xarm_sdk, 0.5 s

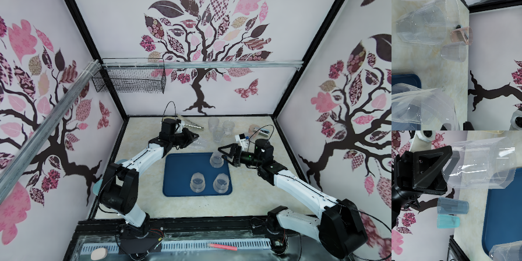R 273 -77 227, 40 89 -24, 14 -31 -94, 90. L 386 47 213, 42 -82 -40, 1 -44 90, 9. Camera -132 69 878, 64 -2 -76, -3 -100 1
right.set_servo_cartesian([273.1, -76.7, 226.8, -104.1, -14.2, -20.6])
right.set_gripper_position(846)
left.set_servo_cartesian([385.6, 47.2, 213.4, 114.0, -9.8, 22.8])
left.set_gripper_position(81)

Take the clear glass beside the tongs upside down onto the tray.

right.set_servo_cartesian([283.8, -108.7, 233.0, -90.0, 0.2, -29.0])
right.set_gripper_position(849)
left.set_servo_cartesian([341.4, 36.6, 266.4, 93.6, -1.2, 27.6])
left.set_gripper_position(0)
